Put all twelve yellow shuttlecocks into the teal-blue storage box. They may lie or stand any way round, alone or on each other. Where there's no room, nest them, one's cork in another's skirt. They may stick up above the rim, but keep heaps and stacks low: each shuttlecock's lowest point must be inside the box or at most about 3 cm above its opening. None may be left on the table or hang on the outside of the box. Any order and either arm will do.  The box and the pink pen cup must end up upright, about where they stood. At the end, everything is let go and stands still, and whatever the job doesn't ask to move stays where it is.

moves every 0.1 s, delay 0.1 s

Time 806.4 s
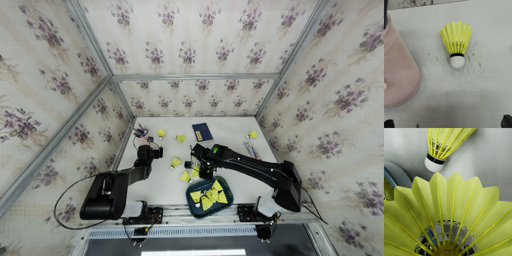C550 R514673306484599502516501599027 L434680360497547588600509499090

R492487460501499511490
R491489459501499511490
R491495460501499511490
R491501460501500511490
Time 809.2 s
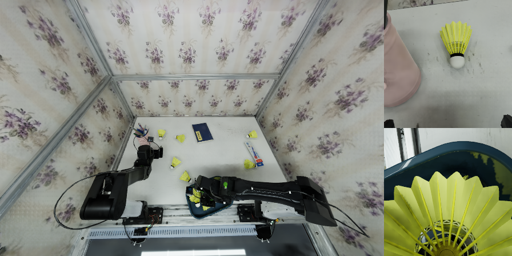C550 R511684282465593503510500599027 L434680360497547588600509499090

hold
hold
R501501499500500500540
R501500499500500500540
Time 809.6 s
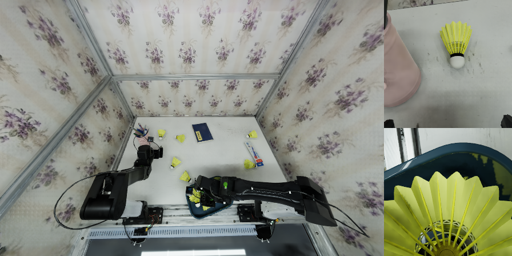C550 R511684282464593503510500599033 L434680360497547588600509499090

R501500500500500500527
hold
hold
hold
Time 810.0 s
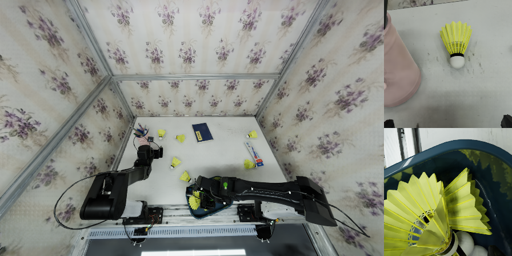C550 R511685282465594503510500600067 L434680360497547588600509499090

hold
R504482500
R509465500
R518454503500500499500
R525451507501499499500
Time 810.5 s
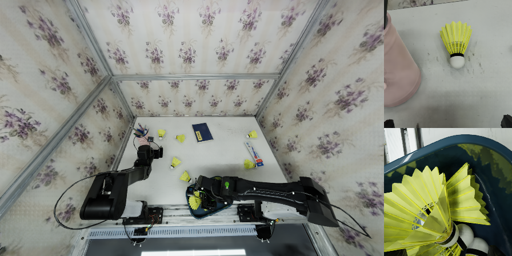C550 R513681281465594503510501599067 L434680360497547588600509499090

R537471513501497494500
R545490516501495490500
R547500516500493489500
R545502515500492490500
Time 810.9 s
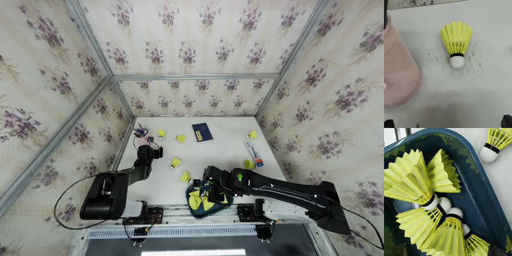C550 R522671288467594506512498599067 L434680360497547588600509499090

R544503513499490491491
R544504511498490491491
R544505511498489491494
R543504510498489491500
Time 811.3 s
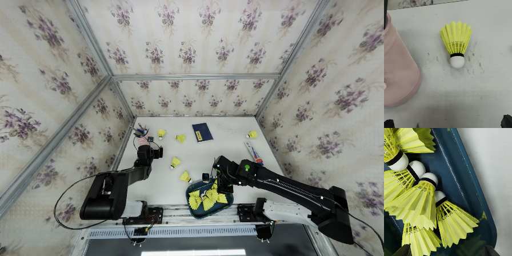C550 R535672295475597507510495599059 L434680360497547588600509499090

R543504510498488492500
R542503510498488492500
R542503510497488492500
R541503509497488492500
